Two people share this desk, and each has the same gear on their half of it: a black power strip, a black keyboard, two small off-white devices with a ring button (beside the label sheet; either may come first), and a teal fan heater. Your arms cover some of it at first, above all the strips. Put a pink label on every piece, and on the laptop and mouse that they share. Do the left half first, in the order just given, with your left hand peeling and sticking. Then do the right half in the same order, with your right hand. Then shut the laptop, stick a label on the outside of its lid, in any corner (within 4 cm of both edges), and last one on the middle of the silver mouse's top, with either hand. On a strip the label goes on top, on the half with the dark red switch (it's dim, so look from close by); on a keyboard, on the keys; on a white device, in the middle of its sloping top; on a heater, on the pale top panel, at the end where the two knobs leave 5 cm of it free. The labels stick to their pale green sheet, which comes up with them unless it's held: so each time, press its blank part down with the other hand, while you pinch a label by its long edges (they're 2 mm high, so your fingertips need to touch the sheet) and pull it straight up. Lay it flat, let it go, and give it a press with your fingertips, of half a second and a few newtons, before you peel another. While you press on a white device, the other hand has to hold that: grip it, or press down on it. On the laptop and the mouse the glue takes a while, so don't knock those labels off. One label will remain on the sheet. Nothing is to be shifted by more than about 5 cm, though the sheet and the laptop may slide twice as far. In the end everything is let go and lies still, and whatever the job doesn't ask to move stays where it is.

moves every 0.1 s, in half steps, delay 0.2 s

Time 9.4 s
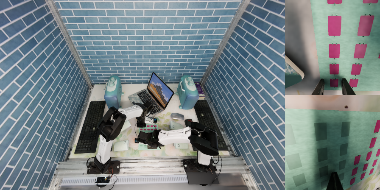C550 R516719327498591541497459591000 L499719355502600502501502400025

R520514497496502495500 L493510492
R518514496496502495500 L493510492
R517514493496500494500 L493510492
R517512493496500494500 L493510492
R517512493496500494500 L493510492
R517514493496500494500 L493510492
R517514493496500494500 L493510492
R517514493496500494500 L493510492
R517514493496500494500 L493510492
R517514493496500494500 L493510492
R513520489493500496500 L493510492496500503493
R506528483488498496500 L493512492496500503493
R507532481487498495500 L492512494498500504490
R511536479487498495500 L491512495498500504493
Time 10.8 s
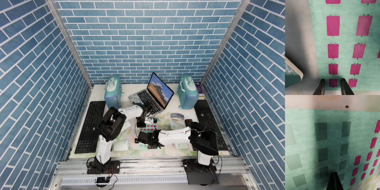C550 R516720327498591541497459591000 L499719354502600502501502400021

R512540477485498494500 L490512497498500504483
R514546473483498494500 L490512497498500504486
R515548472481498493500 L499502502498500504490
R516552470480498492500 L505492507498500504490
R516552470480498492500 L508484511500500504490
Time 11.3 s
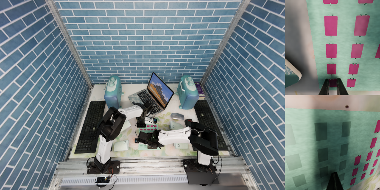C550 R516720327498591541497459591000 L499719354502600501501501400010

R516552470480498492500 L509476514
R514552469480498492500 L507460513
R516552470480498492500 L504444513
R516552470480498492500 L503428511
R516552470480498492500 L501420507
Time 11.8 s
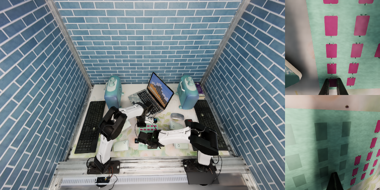C550 R516720327498591541497459591000 L499718354500600499501499400010

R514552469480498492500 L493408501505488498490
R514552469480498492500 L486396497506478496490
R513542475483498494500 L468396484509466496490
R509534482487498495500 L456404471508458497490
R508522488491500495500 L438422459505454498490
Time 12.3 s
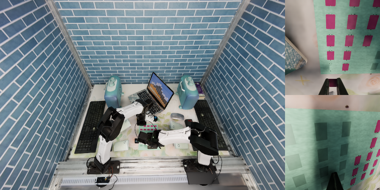C550 R516720327498591541497459591000 L498708353499600498506498400010

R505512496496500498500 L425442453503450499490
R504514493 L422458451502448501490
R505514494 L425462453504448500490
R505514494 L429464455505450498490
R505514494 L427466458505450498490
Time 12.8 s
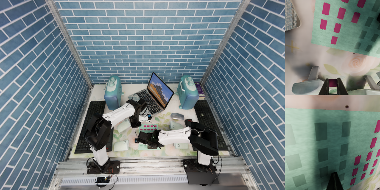C550 R516720327498591541497459591000 L487700344499600498529499404010

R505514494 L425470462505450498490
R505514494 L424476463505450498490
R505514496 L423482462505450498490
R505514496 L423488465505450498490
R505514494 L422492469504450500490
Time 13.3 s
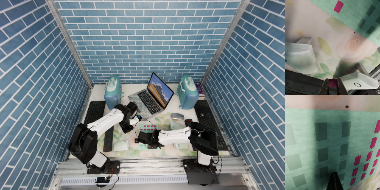C550 R516720327498591541497459591000 L470698334500600499557499418010

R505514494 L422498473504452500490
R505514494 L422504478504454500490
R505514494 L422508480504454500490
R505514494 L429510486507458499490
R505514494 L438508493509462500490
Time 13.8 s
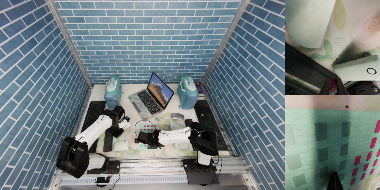C550 R516720327498591541497459591000 L454701327500600497579499438010

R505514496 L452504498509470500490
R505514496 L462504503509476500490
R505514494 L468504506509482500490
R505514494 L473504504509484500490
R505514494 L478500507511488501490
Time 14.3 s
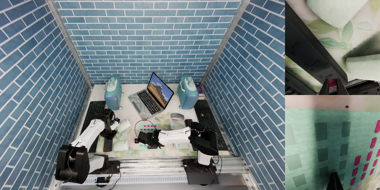C550 R516720327498591541497459591000 L444706324500600496590498456010

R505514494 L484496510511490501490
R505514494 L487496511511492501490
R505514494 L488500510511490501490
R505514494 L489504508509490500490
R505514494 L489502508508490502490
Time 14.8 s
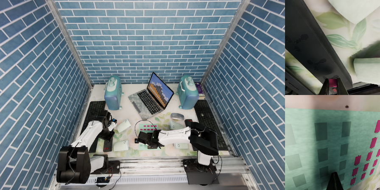C550 R516720327498591541497459591000 L441708323500600497592498461010

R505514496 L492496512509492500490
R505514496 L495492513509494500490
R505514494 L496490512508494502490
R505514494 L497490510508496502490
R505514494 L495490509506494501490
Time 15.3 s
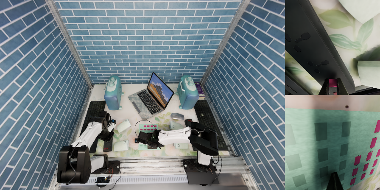C550 R516720327498591541497459591000 L440710323500600498593499463010

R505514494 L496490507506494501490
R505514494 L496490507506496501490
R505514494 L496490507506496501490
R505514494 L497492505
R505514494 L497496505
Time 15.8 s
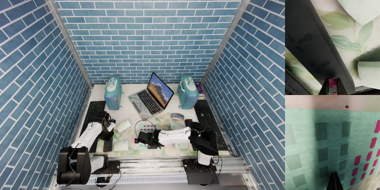C550 R516720327498591541497459591000 L440709324500600500593499464010

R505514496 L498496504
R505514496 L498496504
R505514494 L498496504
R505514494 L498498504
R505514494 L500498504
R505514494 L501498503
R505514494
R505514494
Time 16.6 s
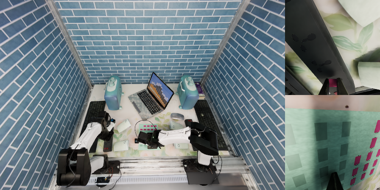C550 R516720327498591541497459591000 L440709324500600501594500466010

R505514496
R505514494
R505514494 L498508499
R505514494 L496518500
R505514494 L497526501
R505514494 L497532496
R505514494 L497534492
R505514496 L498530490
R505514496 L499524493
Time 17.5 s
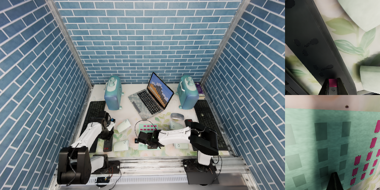C550 R516720327498591541497459591000 L439711325500600502594500466010

R505514494 L499518493
R505514494 L498514490
R505514494 L499512488
R505514494 L497510487
R505514494 L499508488
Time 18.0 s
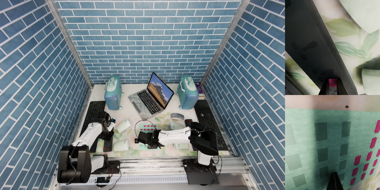C550 R516720327498591541497459591000 L439712326500600503594501466010

R505514494 L499508488496502500514
R505514494 L499508488496502500510
R505514494 L499508488496502500508
R505514496 L499508488
R505514496 L499508488
R505514494 L499508488
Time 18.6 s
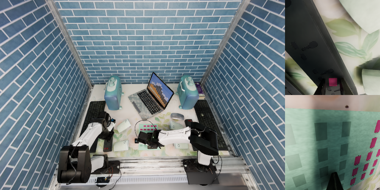C550 R516720327498591541497459591000 L439712326500600503594501466020

R505514494 L499496493
R505514494 L499484497
R505514494 L497482501
R505514494 L499484506
R505514496 L500488509
R505514496 L501490507
R505514494 L500490509
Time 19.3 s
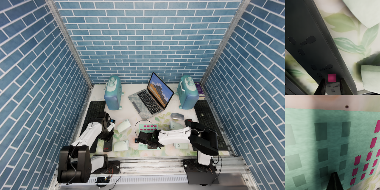C550 R516720327498591541497459591000 L439711324500600500594500466020

R505514494 L499490511
R505514494 L499492511
R505514494 L499496506
R505514494
R505514494
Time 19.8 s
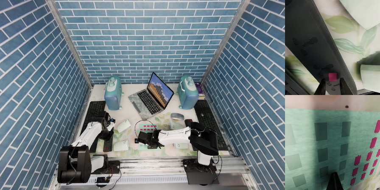C550 R516720327498591541497459591000 L439710325500600501594500465020

R505514496
R505514494
R505514494
R505514494 L501500498500500500479
R505514494 L501500498500500500479
R505514494 L501506498500500500493
R505514494 L501512498
R505514494 L500516496
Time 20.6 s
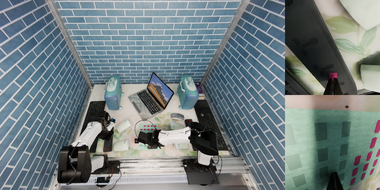C550 R516720327498591541497459591000 L439710325500600501594500465000

R505514494 L502522492
R505514494 L500526487
R505514494 L502528483
R505514496 L502522487
R505514496 L501520489
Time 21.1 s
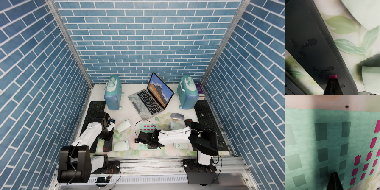C550 R516720327498591541497459591000 L439712325500600501594500465000

R505514494 L502518487
R505514494 L502518487
R505514494 L502518487
R505514496 L502518487
R505514494 L502518487
R505514494 L502518487
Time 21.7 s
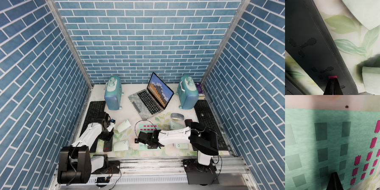C550 R516720327498591541497459591000 L439712325500600502594500465000

R504514493 L502518487
R505514494 L502518487
R505514494 L502518487
R505514494 L502518487
R504514493 L502518487
R504514493 L502518487
R505514494 L501506494
R505514494 L502492501500500500500
R505514494 L502484501
R505514494 L501476503
R505514494 L501460503
R505514494 L501448503
R504514493 L516440504503510499500
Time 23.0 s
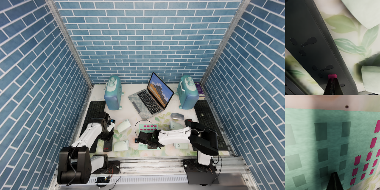C550 R516720327498591541497459591000 L439710325500600501594500465000

R504514493 L532440503500520500500
R505514494 L556448504497530501500
R505514494 L572458505497534501500
R505514494 L578468506497534501500
R505514494 L580476507496530500500
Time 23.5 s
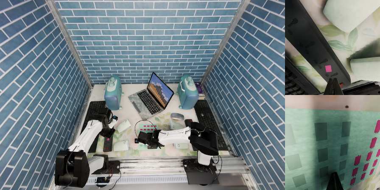C550 R516720327498591541497459591000 L446700328500600504587502451000

R505514494 L579478513497528501525
R505514494 L580478519499528502525
R505514494 L580482523500528500518
R505514494 L581484526500528500500
R504514493 L581490530500528500500
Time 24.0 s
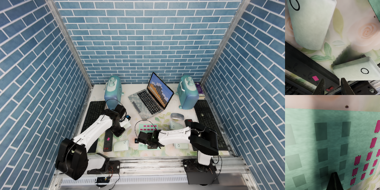C550 R516720327498591541497459591000 L461697330501600502574501432023

R504514493 L582492533500530500500
R505514494 L582496538503532499500
R505514494 L580498541503536499500
R505514494 L580502546503538499500
R505514494 L580504550503540499500
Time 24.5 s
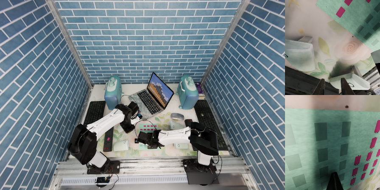C550 R516720327498591541497459591000 L479696337500600500557500418024

R505514494 L580508550504540497500
R505514494 L578510549504542497500
R504514493 L576518546503542499500
R504514493 L576526546503542499500
R504514493 L568542539501542498500
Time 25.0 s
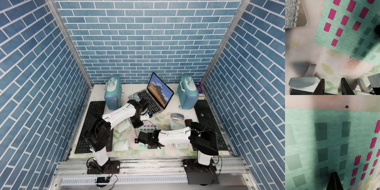C550 R516720327498591541497459591000 L492699345500600501538500407024

R505514494 L559552535501542498500
R505514494 L541538521501532498500
R505514494 L533538515502530496500
R505514494 L528536512504528497500
R505514494 L524532510504522497500
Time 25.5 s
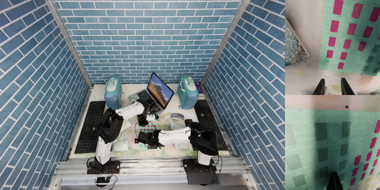C550 R516720327498591541497459591000 L501708352499600500515500401024

R505514494 L519540503501520498500
R504514493 L513540497500520500500
R505514494 L509534496498516499500
R505514494 L508534493497512501500
R505514494 L506532492497508501500
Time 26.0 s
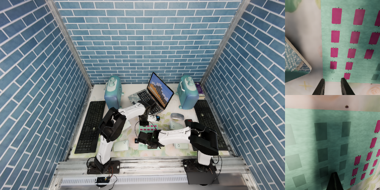C550 R516720327498591541497459591000 L504713354501600502504502400024

R504514493 L505530491
R504514493 L505532491
R505514494 L505532491
R505514494 L505534491
R505514494 L504532488
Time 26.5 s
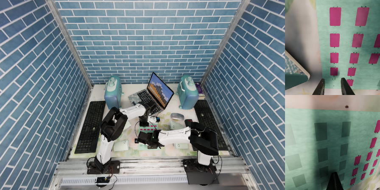C550 R516720327498591541497459591000 L504716355501600502502502400024

R504514493 L505524489
R505514494 L505518489
R505514494 L505514491
R505514494 L504514488
R504514493 L504514488
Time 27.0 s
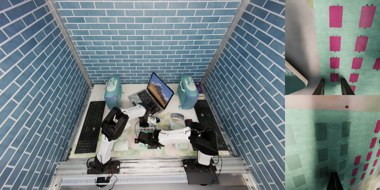C550 R516720327498591541497459591000 L504718355501600503502503400024

R504514493 L501514489
R505514494 L500510491
R505514494 L499508493
R505514494 L499508493
R505514494 L499508493
R505514494 L499508493
R504514493 L499508493
R504514493 L499508493
R504514493 L499508493
R505514494 L499508493
R505514494 L499508493
R505514494 L499508493
R505520489493498496500 L499508493497500501495
R506528483488498496500 L499508493497500501495
R508532480487498495500 L499508493497500501490
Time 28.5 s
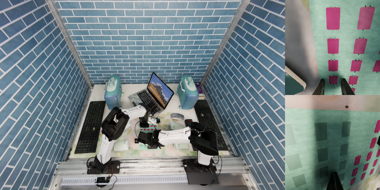C550 R516720327498591541497459591000 L504719354501600502501502400023

R509538478485498494500 L498508495497498501493
R511542474482498495500 L497508496497498501482
R512546472480498494500 L498510499498498499485
R512550468480496494500 L501500507498498499490
R514554464479496494500 L503492513498498499490
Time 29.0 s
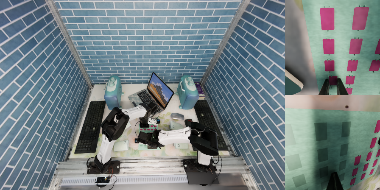C550 R516720327498591541497459591000 L505719353500600501500501400010

R513554466479496494500 L504482513498498499490
R515554467479498494500 L507474517
R515554467479498494500 L506460514
R515554467479498494500 L504444513
R515554467479498494500 L504426513505498496490
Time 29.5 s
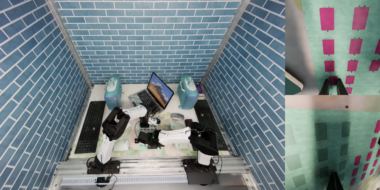C550 R516720327498591541498459591000 L505719353499600499500499400010

R515554467479498494500 L503414513505498496490
R515554467479498494500 L500398513507488495490
R515554467479496494500 L496386512507478495490
R512544472482498495500 L482374509508466493490
R508534480487498495500 L467368508510458494490
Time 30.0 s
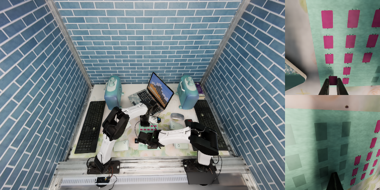C550 R516720327498591541498459591000 L505713353497600497502497400010

R506524485490498497500 L445380501510454494490
R504514493495498497500 L428396501510452494490
R504514493495500497500 L413420498507450495490
R502514492495498497500 L405440492506452496490
R503514490495498497500 L407456488506452496490
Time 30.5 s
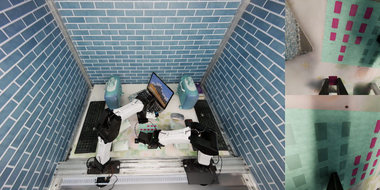C550 R516720327498591541498459591000 L496699352499600499523499403010

R504516493495498497500 L411460490509454496490
R504516493495500497500 L415460495510454494490
R504514493495500497500 L418460503513454493490
R502514492495498497500 L418462503514454494490
R504516493495500497500 L418466503514454494490
